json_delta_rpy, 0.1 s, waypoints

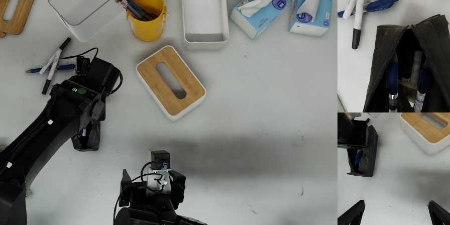R 189 42 125, 68 28 -68, 11 -95 -28, 88. L 360 221 52, 23 36 -91, 8 -93 -35, 10. Camera 153 6 868, 23 -2 -97, 0 -100 2

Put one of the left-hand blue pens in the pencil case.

{"right": {"position": {"x": -0.4, "y": 0.7, "z": 0.4}, "rotation": {"roll": -0.6, "pitch": 0.4, "yaw": -0.2}, "grip": 1.00}, "left": {"position": {"x": -0.5, "y": 9.7, "z": -3.5}, "rotation": {"roll": 1.6, "pitch": 0.2, "yaw": 0.4}, "grip": 0.05}}
